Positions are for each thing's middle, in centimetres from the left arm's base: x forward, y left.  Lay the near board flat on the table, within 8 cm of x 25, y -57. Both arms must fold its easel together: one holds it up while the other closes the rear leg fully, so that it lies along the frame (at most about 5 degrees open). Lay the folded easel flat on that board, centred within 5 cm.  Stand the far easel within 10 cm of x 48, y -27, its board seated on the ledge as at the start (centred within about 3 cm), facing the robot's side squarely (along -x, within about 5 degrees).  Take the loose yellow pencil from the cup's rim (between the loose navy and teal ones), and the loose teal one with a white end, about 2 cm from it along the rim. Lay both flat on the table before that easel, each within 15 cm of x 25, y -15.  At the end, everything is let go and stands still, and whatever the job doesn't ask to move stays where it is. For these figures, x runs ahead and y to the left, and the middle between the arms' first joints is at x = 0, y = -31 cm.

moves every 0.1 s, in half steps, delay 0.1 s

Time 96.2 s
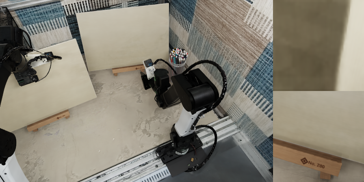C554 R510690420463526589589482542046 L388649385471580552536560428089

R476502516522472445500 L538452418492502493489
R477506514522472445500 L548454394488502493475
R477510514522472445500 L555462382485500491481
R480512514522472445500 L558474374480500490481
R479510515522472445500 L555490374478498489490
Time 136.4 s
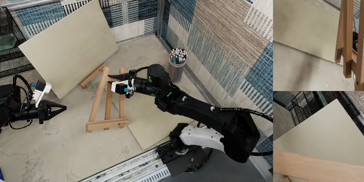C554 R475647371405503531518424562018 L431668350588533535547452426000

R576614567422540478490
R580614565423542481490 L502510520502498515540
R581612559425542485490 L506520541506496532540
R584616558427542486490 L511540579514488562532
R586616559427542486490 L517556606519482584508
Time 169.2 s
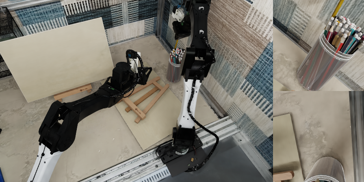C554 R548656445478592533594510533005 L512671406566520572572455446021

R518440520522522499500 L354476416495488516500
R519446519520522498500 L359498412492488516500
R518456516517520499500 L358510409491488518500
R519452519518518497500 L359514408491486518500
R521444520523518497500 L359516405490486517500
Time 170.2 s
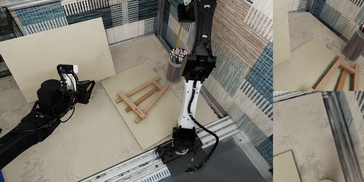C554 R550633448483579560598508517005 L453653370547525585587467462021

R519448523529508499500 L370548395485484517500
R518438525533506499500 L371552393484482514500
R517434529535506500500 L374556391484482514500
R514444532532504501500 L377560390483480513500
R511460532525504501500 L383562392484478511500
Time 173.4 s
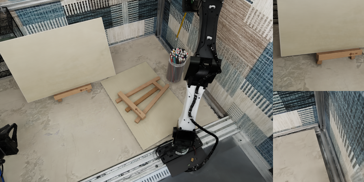C554 R554619453485561578599506514005 L394654324498526597598483506021

hold
R480500490501500498500
R460500481504498498500
R431498460507498497500
R403470444518496494500
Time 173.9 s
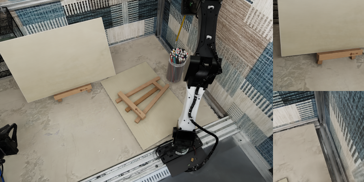C554 R552625452486565574599506513005 L394654324498526597598483507021

R391444436526496492500
R396436437530496493500
R401452440528496496500
R402476438523494497500
R398492433519488500500
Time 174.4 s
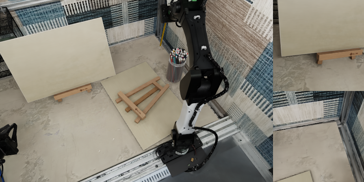C554 R528622438482561577597501522005 L394654324498526597598483507021

R393494426518484501500
R392496420519478504500
R390496415519472507500
R389498414520470510500
R388500415518468509500
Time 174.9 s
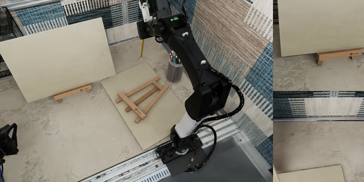C554 R506627423470558575593499538005 L394654324498526597598483507021

R385502416517468510500
R387504417516468512500
R389510416516470512500
R390510415515470514500
R392508416517472515500
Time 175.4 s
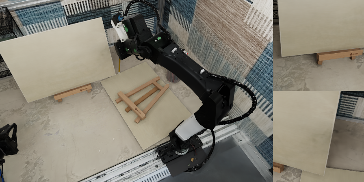C554 R479634402448555566578498563005 L394654324498526597598483507021

R395508418516474517500
R398510417515474518500
R400512418513476517500
R399520420510476518500
R396528421508478517500
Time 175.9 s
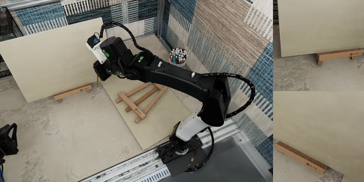C554 R457641383432549554561498579005 L394654324498526597598483507021

R396536421508478514500
R397536419507478516500
R397534419508478517500
R400532418507478519500
R399532415506478518500
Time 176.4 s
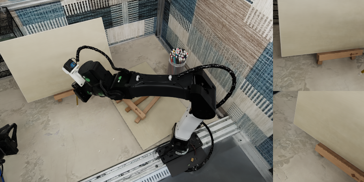C554 R436652365422546542546497589005 L394654324498526597598483507021

R399530413506476518500
R399530413506476518500
R397524412506476520500
R408506423505478522500
R419486432505480522500
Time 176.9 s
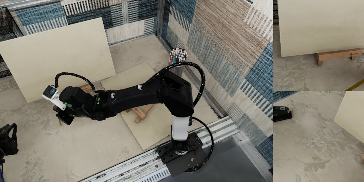C554 R417667348415544529531498595005 L394654324498526597598483507021

R450474458505486519500
R472474476505490515500
R487472487504494512500
R490474489504494509500
R492476490504496509500
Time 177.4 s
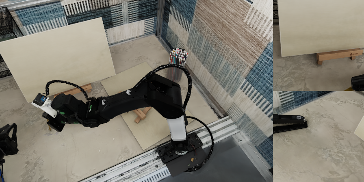C554 R410667342411539525526499596005 L394654324498526597598483507021

R492478490505496508500
R494480491503496507500
R496484491501496505500
R497490493
R500494496
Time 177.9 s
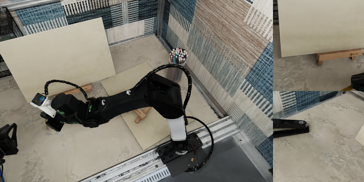C554 R409665342410537524525498597005 L394654324498526597598483507021

hold
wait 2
R503510499
R503520499
R505540499
R511564497
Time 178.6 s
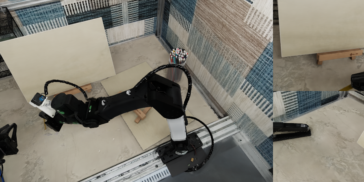C554 R408664341409535523524498597005 L394654324498526597598483507021

R536580491499502490500
R555582487498500487500
R570576484498502485500
R583570487496502484500
R561544495497504489500
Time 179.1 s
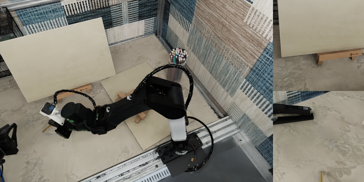C554 R414675338410537522522498597005 L394654324498526597598483507021

R556542497496506491500
R557546495495506492500
R550538498495506492500
R552548499495506492500
R549554500495506492500
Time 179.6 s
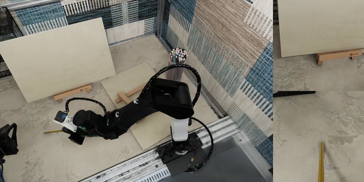C554 R426685335413545520521496598005 L394654324498526597598483507021

R544546501495506492500
R542556500495506492500
R537558501495508492500
R534556502495508492500
R531564503496506491500
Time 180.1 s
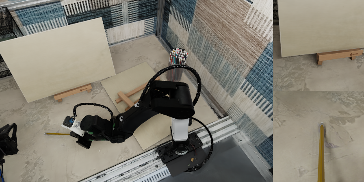C554 R432694334414548520521497598005 L394654324498526597598483507021

R527568505497506489500
R529572506496506488500
R527568505496506488500
R523560505496506488500
R521554504496506491500
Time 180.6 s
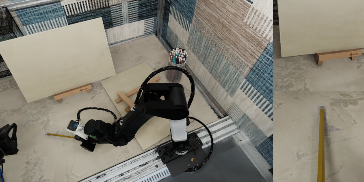C554 R434701334416551520521497598005 L394654324498526597598483507021

R521550504496506491500
R521544504496506491500
R522542506496506491500
R522544506498506492500
R522548506497504489500
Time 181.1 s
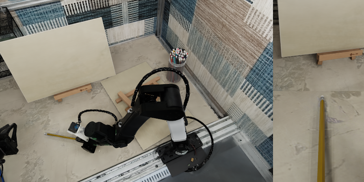C554 R434705333417552520522498598005 L394654324498525597598483507021

R522546506497504489500
R522538506499504490500
R522532506498506492500
R522530506498504492515
R522530506498504492515
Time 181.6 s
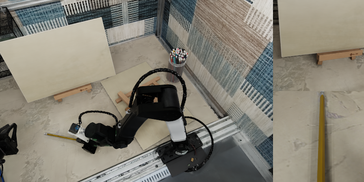C554 R435707333417552520522498598005 L394654324498525597598483507021

R520530505498504492508
R517526506498504492500
R510516506499504495500
R506506506
R504504505
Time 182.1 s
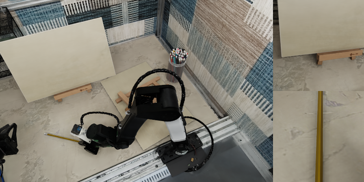C554 R437710333419555520522498597019 L394654324498525597598483507021

R504504505
R505504503
R503504502
hold
hold
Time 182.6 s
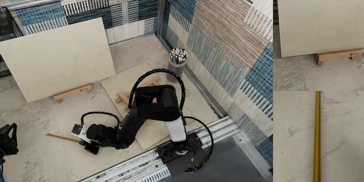C554 R437711334419555521523498597019 L394654324498525597598483507021

hold
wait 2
R503478499
R507458497
R524424515496512502500
R537390532492524505500
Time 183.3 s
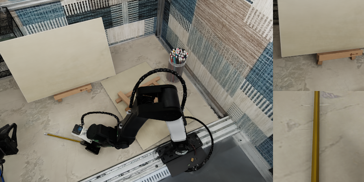C554 R439710334421558521524497597019 L394654324498525597598483507021

R563398573482552503500 L521504520502510501500
R586428606475572499500 L544506539501520503500
R603462631468588495491 L579514571501532505500
R612474636466594494491 L593524594500532507500
R612468631464596497495 L601530608501526510500
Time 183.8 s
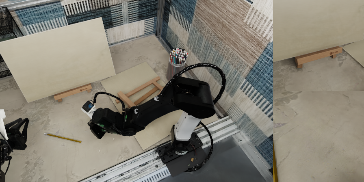C554 R451693351430559542557509582013 L406653331517525595598485486021

R609456629467598501500 L598528613504518512500
R608450626469600505500 L596518612513510513500
R613454622471598506500 L598508613519506511500
R619458617471598506500 L603494612524506510500
R621458613471598506500 L605482613529504510500
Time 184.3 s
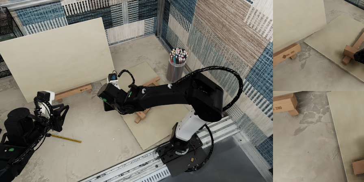C554 R471687378465569563593522529011 L434666352539534586592490463021

R620456610473596507500 L611462614535504507500
R620464608472596504500 L615462614539506505500
R623472602470594503500 L617472611536506506500
R621474597470594503500 L618482609536506506500
R622472595471594506500 L621484606535506505500
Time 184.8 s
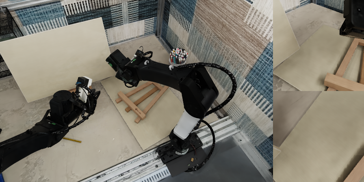C554 R494678405502578562588528462011 L462669373547527584587499452021

R621472590471592508500 L622488604535508505500
R622474588472592511500 L624494601535508505500
R623474582474592512500 L625500599535508505500
R622478572477592514500 L627508596535508505500
R621484559480590514500 L628514594535508505500
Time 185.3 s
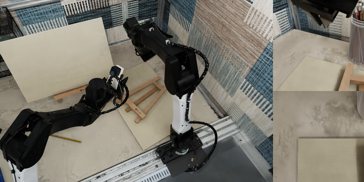C554 R518671432529586543545527415011 L490671395555513583582510444021

R603496518482578506500 L627520591535506505500
R584506485482566499500 L626526588535506505500
R562512460481550493500 L617532578532506505500
R542506462485538491500 L607536570527506505500
R532502470489524491500 L578540549519504507500
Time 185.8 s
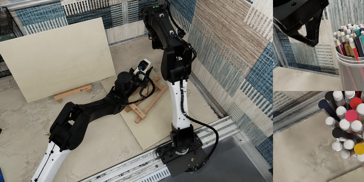C554 R535670441539589524502525403011 L516673412560494579578521442021

R523498474491514492500 L556546534511502509500
R520496479492508493500 L529548518502500513500
R515496483492504493500 L514546511497500512500
R514496485494502491500 L505544503493500512500
R513494487495502492500 L502538504494500510500
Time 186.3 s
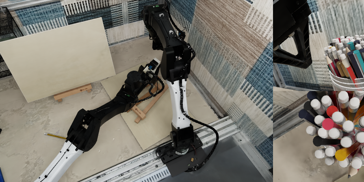C554 R537671439541589518493523403011 L528674419562484577578528444021

R511496490494500494500 L502538504495500509500
R509496494 L503536502495500509500
R505498496 L502532501494500506500
R502502497 L502528501495500504500
R501504498 L500518500
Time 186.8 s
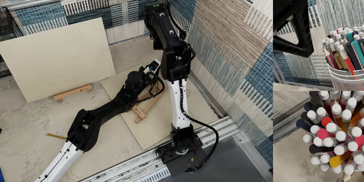C554 R538670438544588517493522403011 L528677420562487577577529443021

R499504497 L500512500
L500508500
L500506500
L500506500
L500506500
L500504500
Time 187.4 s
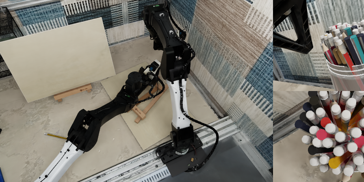C554 R538670437544588516493521403011 L528678420562488577577530443021

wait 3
R504500498500502500500
R508502498500506500500
R515502498500510500500
R520502498500514500500
R520502498500514500500
R518504497500512500500
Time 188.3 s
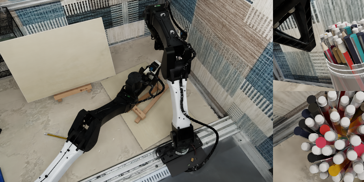C554 R540670438544588515491521403011 L528679420562488577577530443021

R516504493498510499500
R514504492498508499500
R512508491498508499500
R511508490498506499500
R507504492
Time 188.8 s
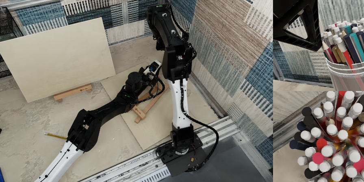C554 R543672437545588512488519403011 L528679420562488577577530443021

R505494499504506500500
R502488504508506502500
R502484504511506502500
R502486504511504502500
R502486504508504502500
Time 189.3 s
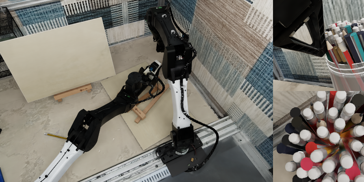C554 R543674436546588509488517402011 L528679420562488577577530443021

R502484504508504502500
R502484504506502501500
R502484504506502501500
R500486504
R501490503
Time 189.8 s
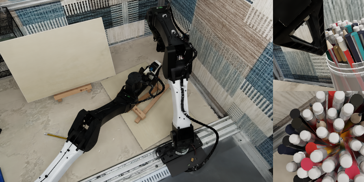C554 R543673436546588511485519403011 L528679420562488577577530443021

R501496503
hold
hold
hold
R500504500
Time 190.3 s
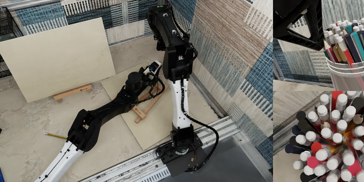C554 R543672437545588512485521403011 L528679420562488577577530443021

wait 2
R499504497
R499504497
R501504498
R499504497
R499504497
R499504497
R499504497
R501504498
R501504498
R501504498
R499506497498504499500
R499508497499508497500
R499508497499506497500
R499508497
R501508498
R501508498
R499508497
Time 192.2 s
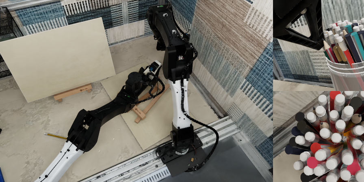C554 R543672437545588513482523404011 L528679420562489577577530443021

R499508497
R501508498
R502508497
R502506497
hold
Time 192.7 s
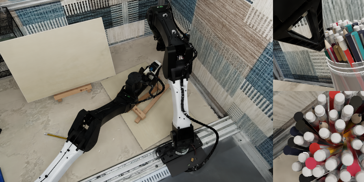C554 R544672437546588512482522404011 L528679420562489577577530443021

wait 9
R499502497497500501495
R499500497497500501495
hold
hold
hold
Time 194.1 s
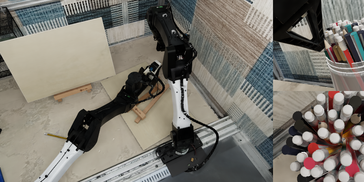C554 R544673437547588511482522404008 L528679420562489577577530443021

hold
hold
hold
hold
hold
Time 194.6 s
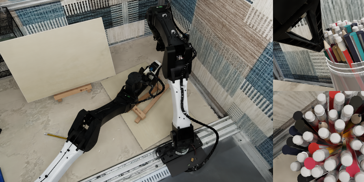C554 R543673437547588511482522404008 L528679420562489577577530443021

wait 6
R499496497
R499492497499496502500
R500486500500492504500
R499482502500486504500
R499478502501484505500
R499474502501484505500
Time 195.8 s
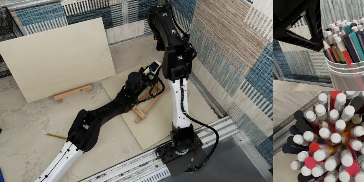C554 R543672437545589511485520403008 L528679420562489577577530443021

R501474503504488505500
R501474503507492504500
R501474503508494502500
R501474503510496503500
R501474503510496503500
